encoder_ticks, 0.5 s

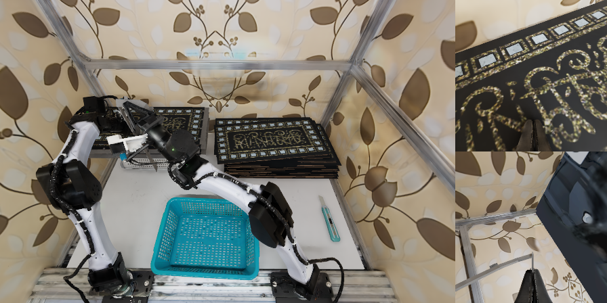R joints 56 126 114 46 0 -91, 351 209 491, 47 68 57, -32 -47 82, 1. L joints 15 127 123 -45 32 30, 574 359 222, 68 -38 -63, -49 -87 0, 0. Camera -56 -58 798, 64 1 -77, 1 -100 -1
2680,3479,3347,2574,2048,1016,1,2215,3490,3446,1541,2413,2388,0

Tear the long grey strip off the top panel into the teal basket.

2680,3476,3346,2574,2048,1016,0,2218,3495,3434,1543,2401,2389,0
